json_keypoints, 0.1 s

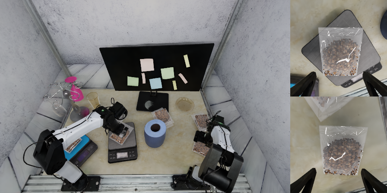R 198 -414 61, 11 -3 -99, -46 -89 -2, 86. L 262 117 119, 16 -8 -98, -49 -87 -1, 87. Camera -132 -55 882, 66 0 -75, -1 -100 -1
{"right": {"points": [184.5, -410.1, 180.7, 221.8, -366.3, 62.8, 173.2, -460.7, 60.2]}, "left": {"points": [242.5, 126.9, 236.9, 235.7, 70.5, 118.5, 288.0, 163.5, 119.3]}}

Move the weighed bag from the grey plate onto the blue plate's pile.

{"right": {"points": [182.9, -410.7, 186.0, 224.8, -372.7, 67.4, 173.5, -466.6, 67.4]}, "left": {"points": [245.3, 122.8, 235.6, 238.6, 65.9, 117.3, 292.1, 159.0, 118.1]}}
